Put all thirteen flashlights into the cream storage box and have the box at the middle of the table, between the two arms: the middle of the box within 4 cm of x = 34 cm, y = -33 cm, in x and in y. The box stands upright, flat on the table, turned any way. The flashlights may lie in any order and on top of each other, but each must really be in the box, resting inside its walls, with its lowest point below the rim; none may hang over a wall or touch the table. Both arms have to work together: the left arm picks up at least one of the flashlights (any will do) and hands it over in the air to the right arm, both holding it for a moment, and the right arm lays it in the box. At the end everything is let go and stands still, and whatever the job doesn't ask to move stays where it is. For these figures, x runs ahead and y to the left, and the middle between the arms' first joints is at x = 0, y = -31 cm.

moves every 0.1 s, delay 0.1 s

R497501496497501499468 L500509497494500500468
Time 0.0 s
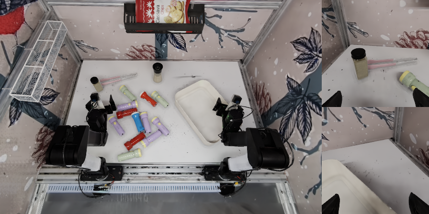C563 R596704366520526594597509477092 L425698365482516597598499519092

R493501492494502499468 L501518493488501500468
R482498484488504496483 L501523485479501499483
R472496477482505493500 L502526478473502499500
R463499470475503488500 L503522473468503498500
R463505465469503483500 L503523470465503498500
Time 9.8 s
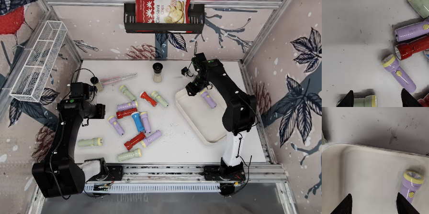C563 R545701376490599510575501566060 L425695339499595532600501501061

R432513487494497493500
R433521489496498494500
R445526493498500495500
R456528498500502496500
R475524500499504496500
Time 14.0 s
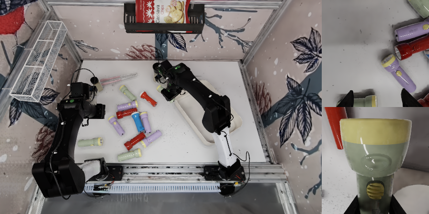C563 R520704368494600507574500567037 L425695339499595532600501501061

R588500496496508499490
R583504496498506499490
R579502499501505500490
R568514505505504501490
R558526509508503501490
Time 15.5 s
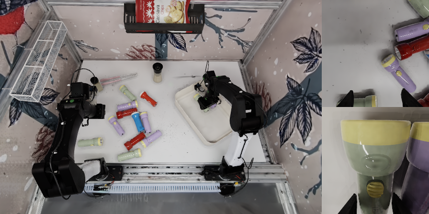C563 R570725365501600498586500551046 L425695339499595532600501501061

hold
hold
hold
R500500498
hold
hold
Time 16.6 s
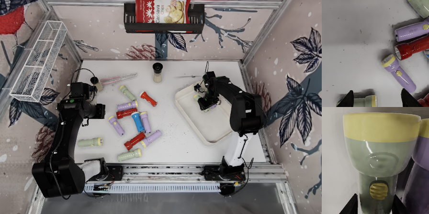C563 R570726365500600497585501552044 L425695339499595532600501501061

R500497501
R500497501
R500497501
R500498501
R500498501
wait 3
R501490499
R501481498499500500500
R492459497499499500500
R484442498499498501500
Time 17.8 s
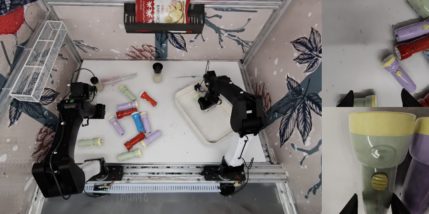C563 R570723364500600497585501552044 L425695339499595532600501501061

R457445503503495505500
R431457505505492508500
R414476504505490509516
R409487507505490509516
R412495510505492508509
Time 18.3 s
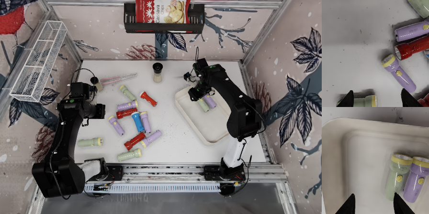C563 R548702369491599509578501563055 L425695339499595532600501501061

R415501512505493507500
R415505513505494506500
R413506515507494506500
R415515515506495505500
R419524514505496504500
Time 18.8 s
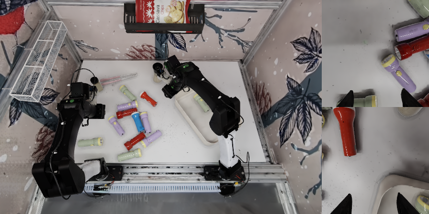C563 R512698372479596517568502574060 L425695339499595532600501501061

R434534512503499502500
R449539510
R468535507500502499500
R479529507500503499500
R490521505500503498500
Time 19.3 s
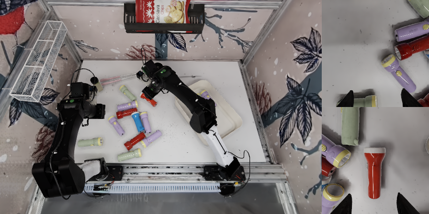C563 R488706375473594519564503577060 L425695339499595532600501501061

R493515506501503498500
R496514504
R497515502500501497500
R498517501500501497500
R497517502
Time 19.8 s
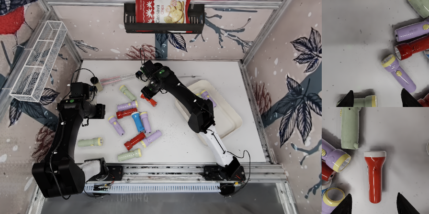C563 R487707376473594520565503576060 L425695339499595532600501501061

R497515502
R498512502
R498505502
R498497503
R499495502
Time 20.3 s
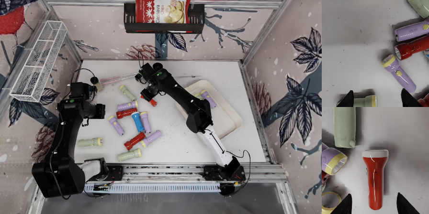C563 R486712376476595519565501576060 L425695339499595532600501501061

R500496501
R500497500
R501497499
R501497499
R501497499
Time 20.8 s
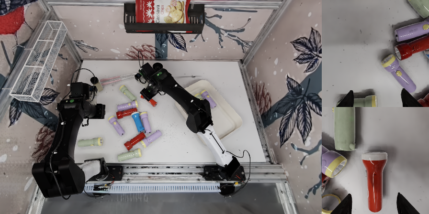C563 R486712377475595520565501576060 L425695339499595532600501501061

R501496499
R501497499
R501497499
R501496499
R500494500
R500495500
R497497504502499503500
R493501508504498504500
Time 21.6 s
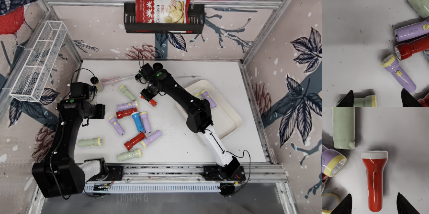C563 R486712376476595520565501576060 L425695339499595532600501501061

R493516510504497504500
R492529511505497505500
R497535507502497502500
R498532505501498502500
R497520505501498502500
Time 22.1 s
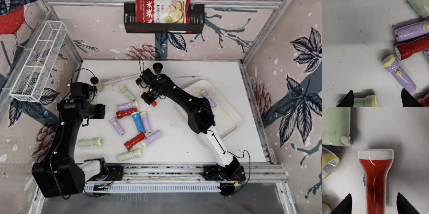C563 R486721376476595520564500577060 L425695339499595532600501501061

R500519501500499501500
R500512500
R500507501
R498500504
R498498505
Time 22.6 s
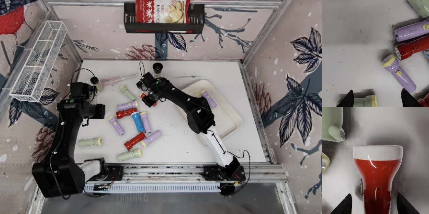C563 R487727375476595519564500577060 L425695339499595532600501501061

R499499504
R499499503
R498499502
hold
hold
